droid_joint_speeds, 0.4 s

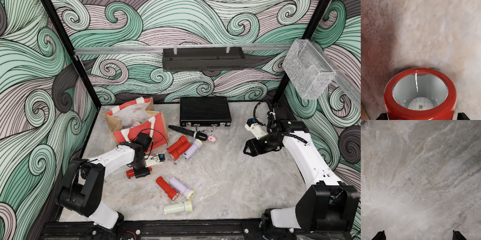R joints -3 78 68 -65 -18 -20, 279 -264 168, 28 29 -92, 37 -91 -18, 58. L joints -20 89 48 -41 -6 52, 267 229 28, 19 5 -98, -93 -32 -19, 60. Camera -161 25 879, 66 2 -75, -1 -100 -3

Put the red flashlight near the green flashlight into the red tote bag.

[0.00, 0.00, 0.00, 0.00, 0.00, 0.00, 0.37, -0.01, 0.02, 0.01, -0.01, 0.00, -0.01, 0.34]
